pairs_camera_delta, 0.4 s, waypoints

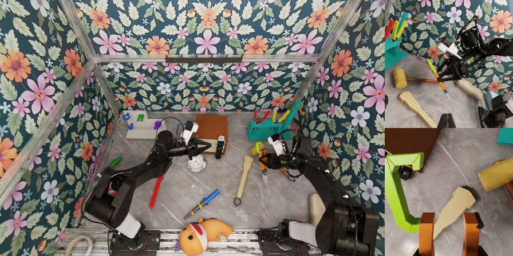R 343 147 853, -45 8 89, 89 -5 45, 43. L 66 73 759, 99 -11 9, 12 36 -93, 0. Camera 889, -1 -64 -77

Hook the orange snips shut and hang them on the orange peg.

R: position x=-59 y=-7 z=-26 rotation rx=+9.5 ry=-14.1 rz=+2.5 grip=-43 | L: position x=-28 y=+60 z=-38 rotation rx=-4.1 ry=+5.9 rz=+4.0
